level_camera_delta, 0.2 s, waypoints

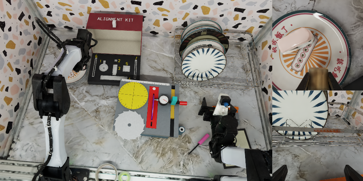R 360 799 330, 17 26 95, 99 -5 -16, 93. L -287 839 541, -38 89 25, 56 0 83, 31. Camera 887, 1 90 43, 100 -1 0

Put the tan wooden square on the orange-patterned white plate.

R500500500500500500500 L493520513504498505469
